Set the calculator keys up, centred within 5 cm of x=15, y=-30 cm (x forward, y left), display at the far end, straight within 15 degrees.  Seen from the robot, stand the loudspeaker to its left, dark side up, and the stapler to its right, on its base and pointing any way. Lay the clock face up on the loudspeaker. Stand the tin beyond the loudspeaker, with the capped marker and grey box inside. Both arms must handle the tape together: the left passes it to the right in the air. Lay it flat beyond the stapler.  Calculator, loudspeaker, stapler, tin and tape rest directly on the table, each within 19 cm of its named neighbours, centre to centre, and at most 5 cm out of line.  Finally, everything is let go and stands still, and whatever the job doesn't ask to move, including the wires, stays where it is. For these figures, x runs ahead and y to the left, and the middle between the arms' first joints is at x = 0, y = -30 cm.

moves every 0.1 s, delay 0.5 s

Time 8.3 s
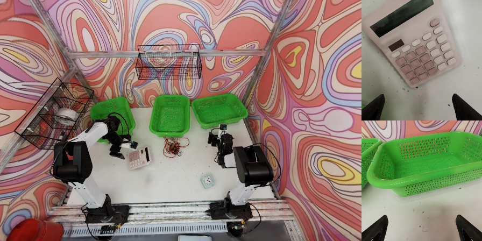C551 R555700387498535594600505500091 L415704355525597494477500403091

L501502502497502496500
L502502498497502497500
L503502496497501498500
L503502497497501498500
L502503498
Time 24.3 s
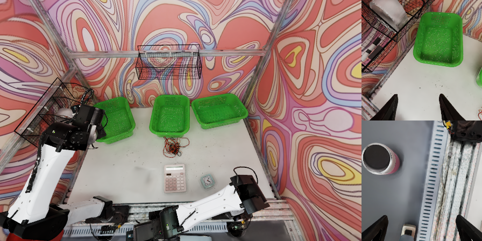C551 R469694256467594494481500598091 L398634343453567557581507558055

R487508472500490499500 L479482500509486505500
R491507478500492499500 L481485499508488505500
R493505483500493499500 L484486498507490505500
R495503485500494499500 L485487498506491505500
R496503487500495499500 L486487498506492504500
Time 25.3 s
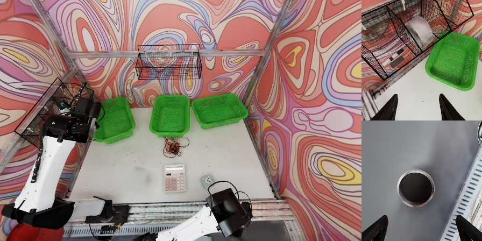C551 R458702236470594487461500592091 L388628344436559549563504578055

R499502493501497499500 L491490498504495503500
R501501496 L491491497504496503500
R501501497 L492491497504496503500
R501501497 L492492498504497503500
R501501497 L494492498504497503500
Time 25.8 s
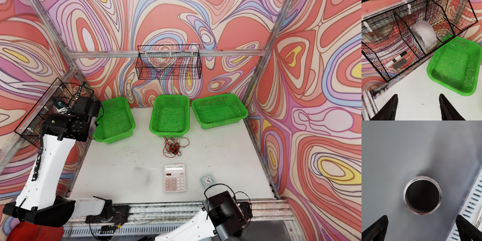C551 R457703233470594486458500591091 L387627345433558547559503580055

R501501498 L496494499504498502500
R502501500 L498495499503499501500
R503501501 L499497500
R503501501
R502501501
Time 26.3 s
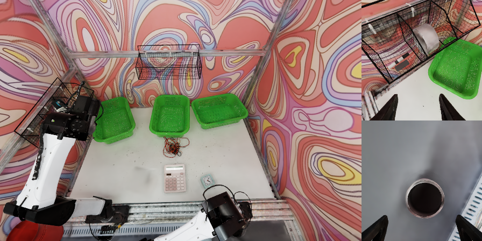C551 R456703232470594486457500590091 L385626344431556546557504582055

hold
hold
L500502500
hold
hold
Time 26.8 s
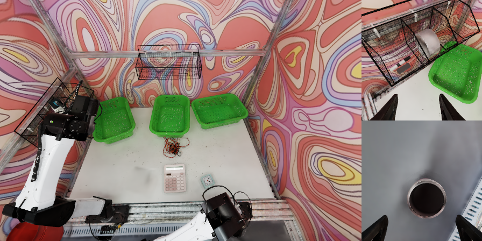C551 R457703232471595486456500590091 L384624344429553547556502583055

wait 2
R498502500
R495504500
R493506501
R492505500
R491503500
R490502499499501502500
R489503499498501502500
R489505499498501502500
R489506500498502502500
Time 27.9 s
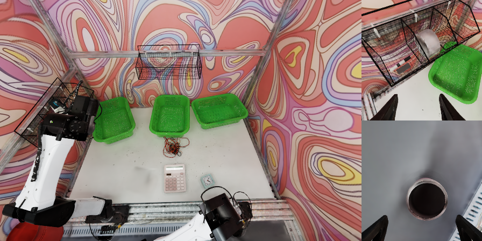C551 R457706232473595487456500590091 L384624344429553546556502583055

R488505500498502502500
R489503500498502502500
R490503501498502502500
R490504500498502502500
R490505500498501502500
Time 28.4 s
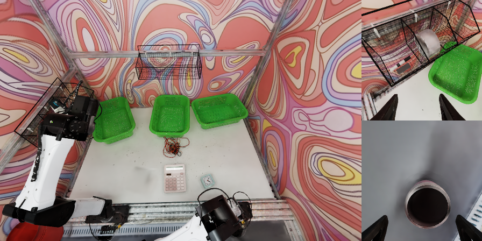C551 R456708231473596487456500590091 L384624344429553546556502583055

R491508500
R492508501
R492508501
R493508501
R494509502
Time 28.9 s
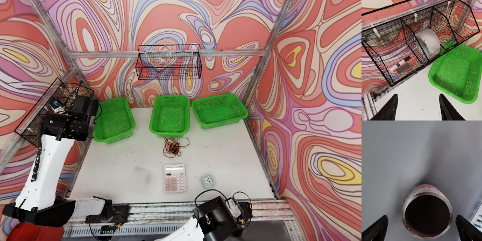C551 R454710231473595487456500590091 L384624344430554547556502583055

R495511502
R495511502
R496510503
R498508503
R498506504
